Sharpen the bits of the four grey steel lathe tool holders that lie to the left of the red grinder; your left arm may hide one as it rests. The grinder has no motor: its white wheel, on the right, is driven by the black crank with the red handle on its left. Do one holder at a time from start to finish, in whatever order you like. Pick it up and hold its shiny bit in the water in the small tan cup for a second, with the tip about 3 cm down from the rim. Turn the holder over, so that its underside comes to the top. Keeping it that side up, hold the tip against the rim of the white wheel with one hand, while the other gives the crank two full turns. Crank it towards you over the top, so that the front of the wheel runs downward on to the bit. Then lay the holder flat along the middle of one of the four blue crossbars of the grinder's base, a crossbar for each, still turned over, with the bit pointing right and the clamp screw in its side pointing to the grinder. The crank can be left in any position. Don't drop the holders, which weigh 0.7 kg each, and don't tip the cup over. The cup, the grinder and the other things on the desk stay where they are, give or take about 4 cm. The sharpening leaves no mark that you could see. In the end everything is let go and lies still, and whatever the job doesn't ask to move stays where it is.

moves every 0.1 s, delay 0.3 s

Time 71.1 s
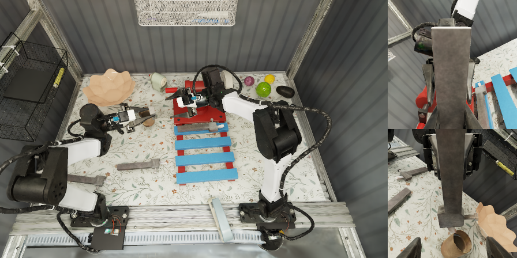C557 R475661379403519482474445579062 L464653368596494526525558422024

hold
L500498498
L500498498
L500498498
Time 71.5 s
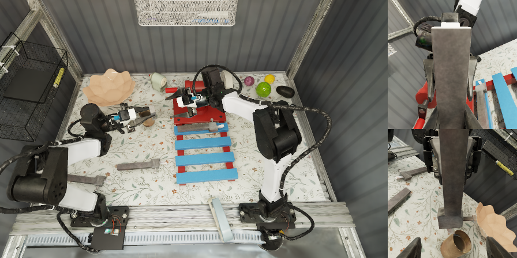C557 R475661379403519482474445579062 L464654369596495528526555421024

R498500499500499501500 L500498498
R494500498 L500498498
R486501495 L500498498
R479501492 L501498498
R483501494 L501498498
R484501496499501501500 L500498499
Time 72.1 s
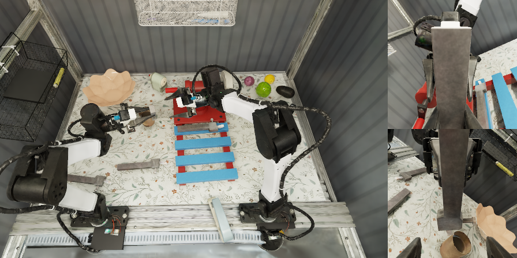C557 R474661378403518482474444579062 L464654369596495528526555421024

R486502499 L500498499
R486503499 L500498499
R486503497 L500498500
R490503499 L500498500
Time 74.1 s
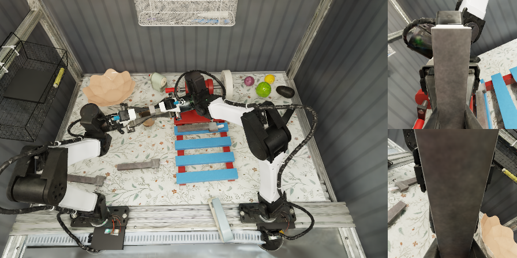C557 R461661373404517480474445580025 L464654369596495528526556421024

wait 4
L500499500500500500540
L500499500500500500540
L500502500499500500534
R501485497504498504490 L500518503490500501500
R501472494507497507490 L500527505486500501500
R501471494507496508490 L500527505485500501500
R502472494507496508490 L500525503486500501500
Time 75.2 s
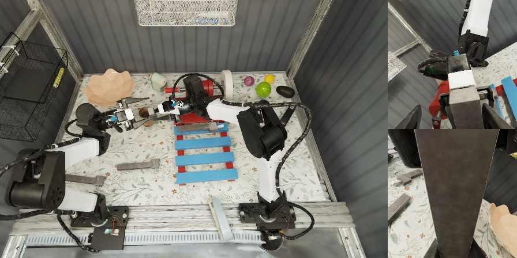C557 R460669375404523482473453584025 L464647368596490527527566429065

R502474494506496507490 L500519501489500501500
R502478494505497505490 L500512500492500501500
R502486495503498503490 L500507501495500500500
R503496498 L497503499
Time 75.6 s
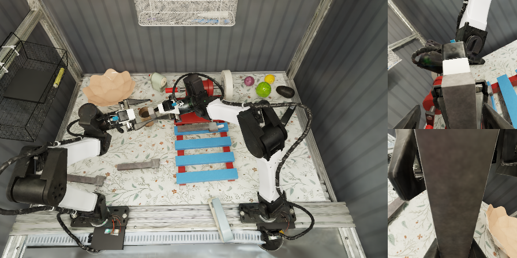C557 R460667375404521482474450582025 L464651369596493527526561425066

R503505500 L495501498
R508511501501501492490 L489499495
R513513500504502487490 L483497493
R521513498507502480490 L483495493500501501500
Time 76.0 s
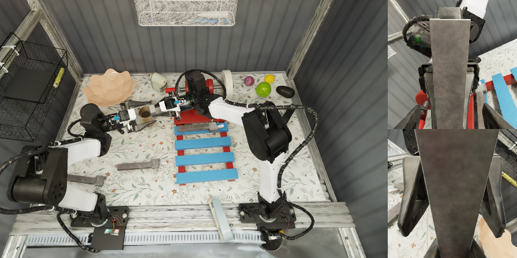C557 R461660373404516479474444579025 L464654369596495528526556421066

R527511501510503475490 L487492492500502502500
R534511501512503472490 L494490492499504504500
R540517497511503469490 L496492496497504505500
R544525492509502467490 L498495506495503505500
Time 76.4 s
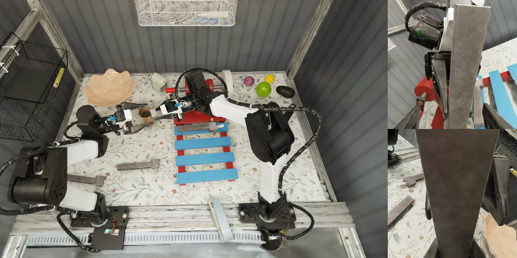C557 R463661371406526479467443576025 L460656368596496529527552419066

R546529490508502465490 L498499513494503505500
R547529489507501465490 L499505522493503505490
R548525489508501465490 L500511530492503505490
R550523490508501466490 L501515536492503505495
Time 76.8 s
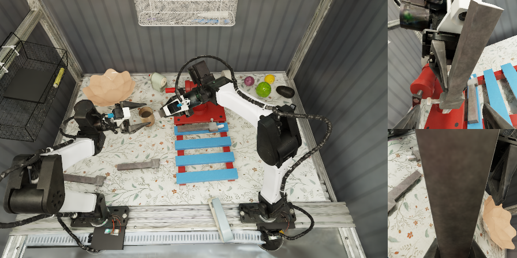C557 R472660372413548487457440567025 L459655368596502527523548415066

R550521491508501466490 L502514536492503505500
R550522493508500466490 L502512536494503505500
R551523495508500465490 L503511536494503505500
R552525498508500465490 L503512537494503505500
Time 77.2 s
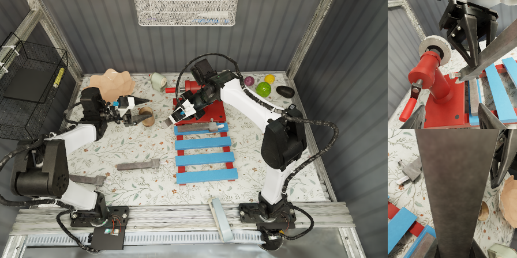C557 R483663370429571496443446562025 L459660379596509525520538410057

R553526498508500464490 L503513537493503505500
R553526499508500464490 L504513536493503505500
R554526500508500463490 L504513535493504505500
R556527500508500462490 L504513534492504505500
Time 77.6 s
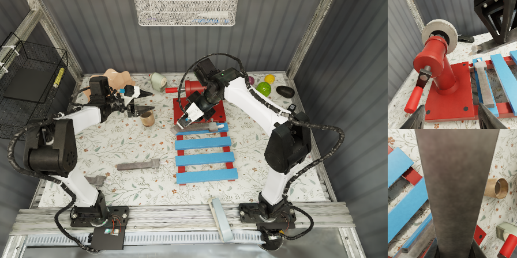C557 R494666371449586506431455557025 L460665392596516522517531406057

R558529499507501461490 L504514533492503505500
R549528496503500467490 L503509520494503503500
R548527495503500467490 L503508516494503503500
R547525495503500468490 L503505515495503502500
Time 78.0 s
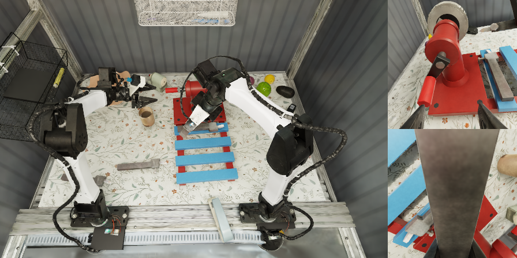C557 R503669373469593519423464553025 L461670406595523519513523404057

R546524495503500468490 L503503519496503502500
R541520496501500472490 L502503512497503501500
R540518497502500472490 L502502508497503501500
R539517497503500471490 L502500506498502501500
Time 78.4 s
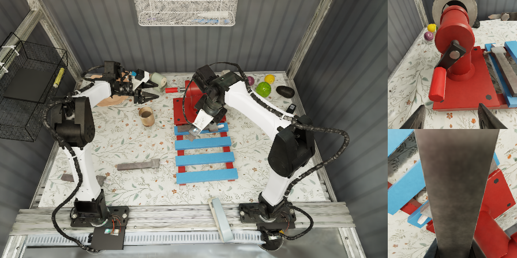C557 R510672374483595525419473552025 L461674412595528516512517402057

R539518495502500470490 L503498508499502501500
R539517495502500470490 L503498507499502500500
R537514496501500473490 L503498505
R538514497502501472490 L502497503
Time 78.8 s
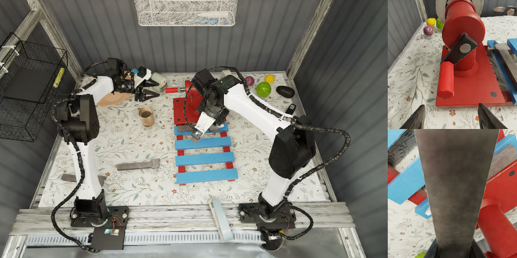C557 R514674375494595529417479551025 L461676416594531514510512401057

R538513497502501470490 L502496502501502499500
R538514496503501469490 L502494503
R537513495501501471490 L502494502502502499500
R537513495500501473490 L502494502502502499500
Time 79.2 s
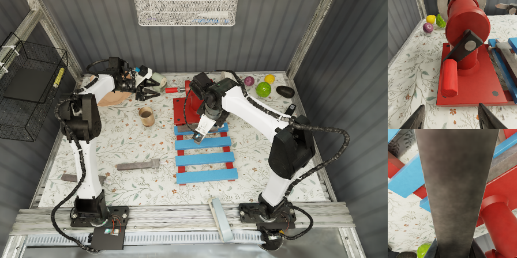C557 R516676375503594534415484550025 L462678418594533513510509401057

R536511496499502475490 L502495501502502499500
R534511496499502476490 L502495501502502499500
R533511495498501476490 L502495500502502499500
R533511495498501477490 L502496500
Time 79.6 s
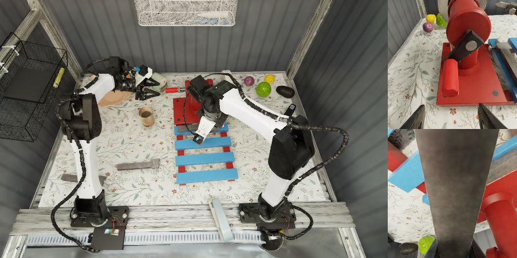C557 R517677375508593537414488549025 L462677418594533512510509401057

R533511494498501477490 L501497500
R531511494497501478490 L501498499
R529509495497501480490
R524506497498501483490 L500498499
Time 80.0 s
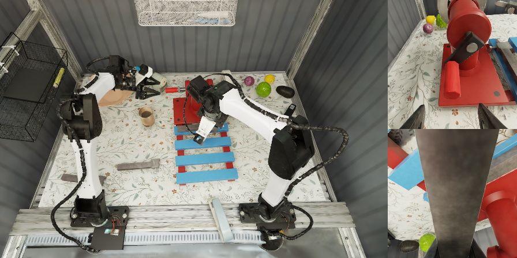C557 R518677375510592538414489550025 L462677419594533512509511401057

R520503498500501486490 L500498499
R516499500501500489490
R512497500501500492490
R508498500501500495490
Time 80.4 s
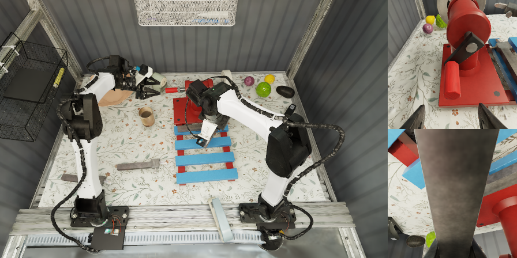C557 R522679374520591535414499550025 L462677419594533512509511401057

R505499501
hold
hold
hold
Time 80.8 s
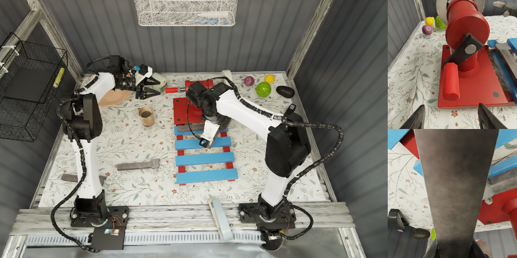C557 R525679374527590536414505551025 L462676418594532511508511401057

hold
R500501501 L503501501
R499501503 L506502501
R499501507 L514505502
R499500511 L521508504
R497498514 L525511504500499500486
R497494516 L523514504499499500486
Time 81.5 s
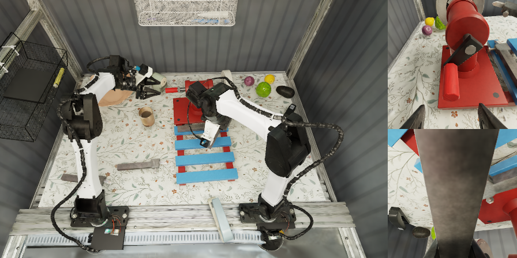C557 R525679374528589536414507550025 L463676418594532511508511401057

R496491517502501503490 L517514506499497501492
R495490515502501504490 L512512507499497502500
R495491513502501504490 L509512507499496502500
R496493511501501503490 L507512507499496502500
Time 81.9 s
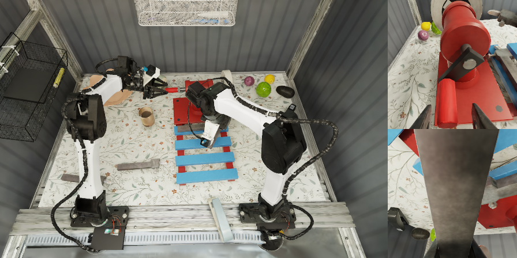C557 R526681376529589534414510550025 L471677418595530508505511401043

R496493510501500503490 L507513507500496503500
R496493511501500503490 L508513506500496503500
R496492509501500503490 L506513505500496503500
R496492509501501504490 L503513505499496503500
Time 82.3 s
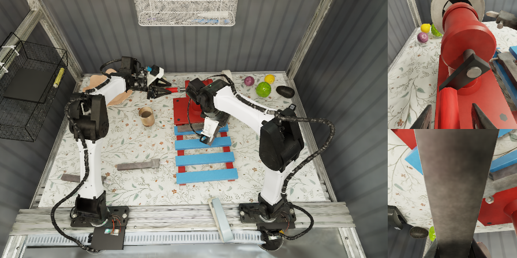C557 R525681379529589534414509550025 L474678419595529508505511401043

R496492509501501504490 L501512505499496503500
R497493507501501504490 L500511505499496503500
R496493507501501504490 L500510505500496503500
R496493506501500504490 L500510504500497503500
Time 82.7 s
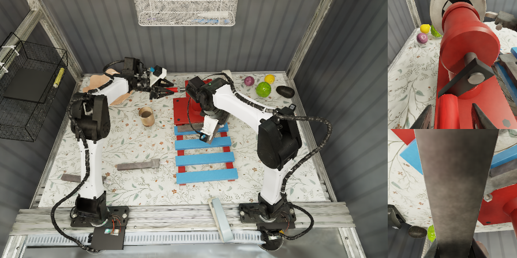C557 R525681381529589534414509550025 L477678419595529508505511401043

R495492506502500504490 L499510504500497503500
R495492506502500504490 L499510504500497503500
R495492506502500504490 L499510504500497503500
R495493506502500504490 L499508503500497503500
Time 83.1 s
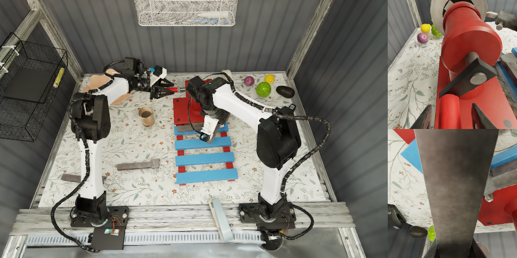C557 R526681381530589533414510550025 L477679419595529509506511401043

R496494506502500503490 L499507502500498502500
R497496505502500502490 L500504501
R497497505
R498498505
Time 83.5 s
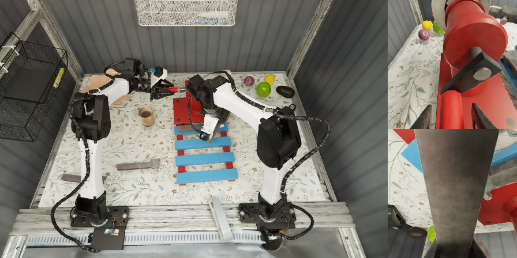C557 R525680381529590533414509550025 L477681420595531510507511401043

R498498504
R498498504
R498498505
R498499506
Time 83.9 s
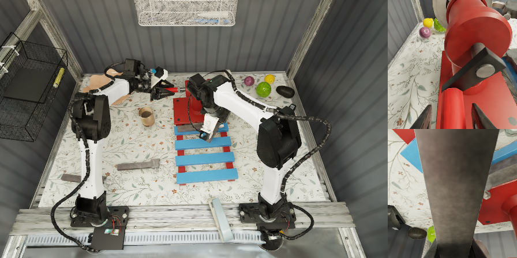C557 R525680381528590533414508550025 L477681420594532511508511401043

R498499506
R498499506
R498499505
R498499505
R498499505
